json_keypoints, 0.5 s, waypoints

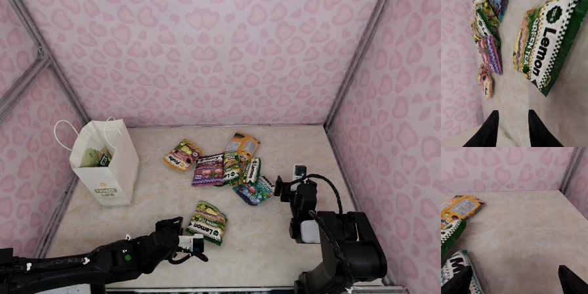R 383 -325 91, 94 -7 -32, -7 -100 1, 93. L 207 77 103, 76 -31 -57, -59 5 -81, 36. Camera -116 -66 880, 64 1 -77, -1 -100 -1
{"right": {"points": [269.9, -315.7, 129.1, 387.4, -268.4, 90.0, 379.0, -381.1, 91.5]}, "left": {"points": [115.8, 113.3, 171.8, 190.7, 78.0, 80.6, 223.5, 75.2, 125.8]}}

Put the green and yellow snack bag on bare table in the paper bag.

{"right": {"points": [269.9, -315.7, 129.3, 387.5, -268.3, 90.2, 379.1, -381.0, 91.7]}, "left": {"points": [62.0, 94.3, 110.7, 140.0, 43.6, 29.9, 161.6, 28.7, 79.6]}}
